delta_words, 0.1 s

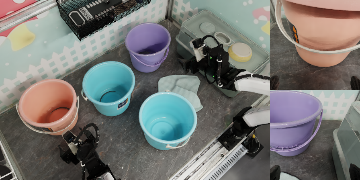R 245 792 668, -52 34 79, 82 -8 57, 93. L -256 868 295, -67 31 68, 70 -4 71, 93. Camera 962, 0 86 52, 100 0 0

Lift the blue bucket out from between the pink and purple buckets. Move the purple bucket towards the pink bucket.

R up 5 near 1 ccw 1 tipright 1 close 6 L right 2 up 6 cw 1 close 5
